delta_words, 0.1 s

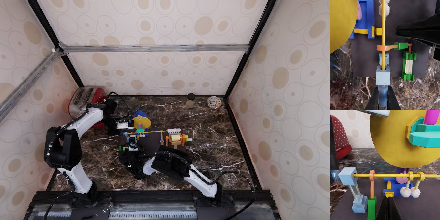R -176 811 432, -6 14 99, 100 0 7, 0. L -265 777 457, 24 97 2, 8 0 -100, 13. Camera 885, 0 77 64, 100 0 0

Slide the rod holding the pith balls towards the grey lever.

R left 11 down 2 near 1 tipaway 0 L right 0 close 13
